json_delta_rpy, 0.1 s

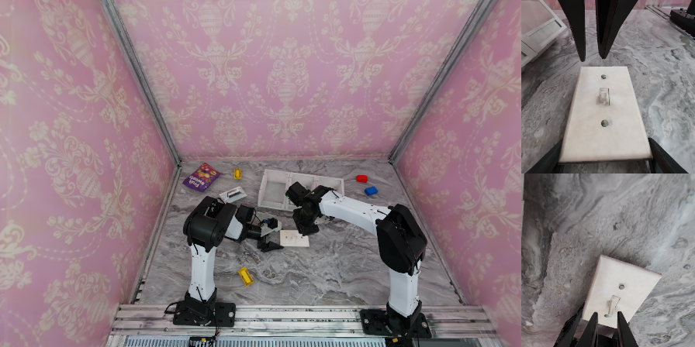R 290 -25 74, 7 10 -99, -94 -32 -10, 16. L 277 53 19, -2 -93 -37, -100 1 2, 70. Camera -134 88 897, 65 5 -76, 5 -100 -3

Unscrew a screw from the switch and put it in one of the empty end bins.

{"right": {"position": {"x": 0.1, "y": -0.3, "z": -0.4}, "rotation": {"roll": 0.2, "pitch": 0.0, "yaw": -0.1}}, "left": {"position": {"x": -0.1, "y": 0.0, "z": 0.7}, "grip": 0.52}}
